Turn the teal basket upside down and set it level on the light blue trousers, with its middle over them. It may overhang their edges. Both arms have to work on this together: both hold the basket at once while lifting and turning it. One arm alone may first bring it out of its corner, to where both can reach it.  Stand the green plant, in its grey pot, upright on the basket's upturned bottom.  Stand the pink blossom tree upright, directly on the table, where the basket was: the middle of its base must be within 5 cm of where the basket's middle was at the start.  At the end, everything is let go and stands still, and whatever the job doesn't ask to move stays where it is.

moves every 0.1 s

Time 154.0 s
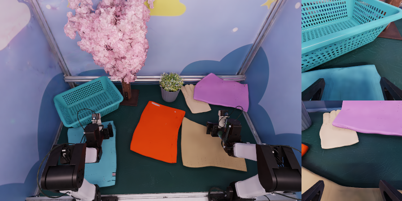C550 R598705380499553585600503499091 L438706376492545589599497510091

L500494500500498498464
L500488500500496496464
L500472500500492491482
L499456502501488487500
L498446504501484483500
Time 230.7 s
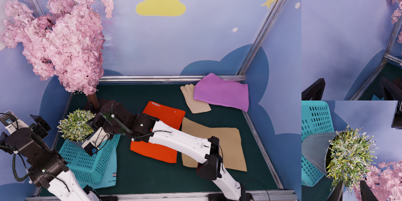C550 R446645339417546531457411515029 L387631330426512566566499575091

R540482485500500499500
R535492486
R531495488
R526499490499500497500
R525507491498500495500
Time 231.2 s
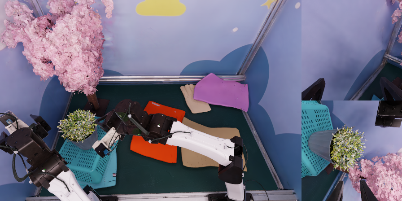C550 R457638335415543531459410514029 L387631330426512566566499575091

R523507491498500495500
R521505492498500495500
R518506493498500495500
R517507494498500495500
R516510493498500494500
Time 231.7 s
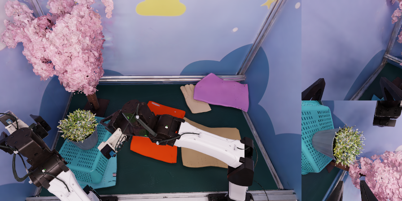C550 R462636333415542531460409514029 L387631330426512566566499575091

R517510493498500494500
R517509493498500494500
R516509494498500494500
R513509496498500494500
R510512496498500494500
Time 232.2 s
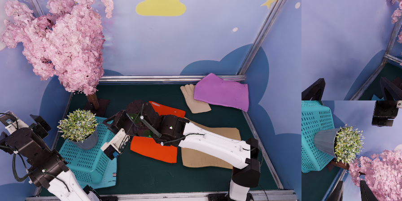C550 R464635332415542531461409514029 L387631330426512566566499575091

R509514497498500494500
R509514496498500494500
R509513497498500494500
R508510497498500495500
R507508498498500495500
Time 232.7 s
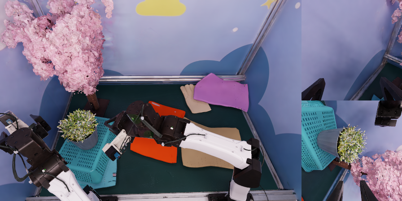C550 R466636331416544531458410515029 L387631330426512566566499575091

R505508498498500496500
R503507499499500497500
R501504499
hold
hold
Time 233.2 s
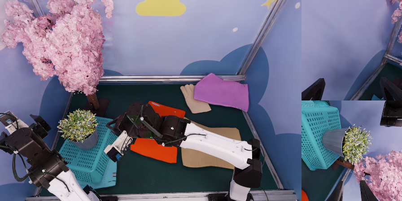C550 R467638331417547530455412516029 L387631330426512566566499575091

hold
hold
hold
hold
hold
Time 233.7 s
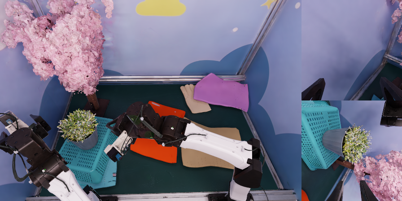C550 R467638331417547530455412516029 L387631330426512566566499575091

hold
hold
hold
hold
hold
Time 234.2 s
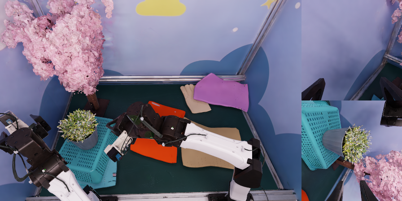C550 R467638331417547530455412516029 L387631330426512566566499575091

hold
hold
hold
hold
hold
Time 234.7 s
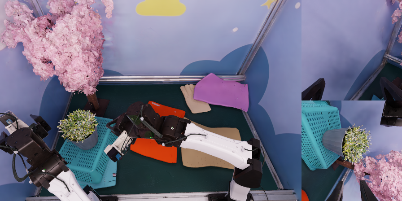C550 R467638331417547530455412516029 L387631330426512566566499575091

done
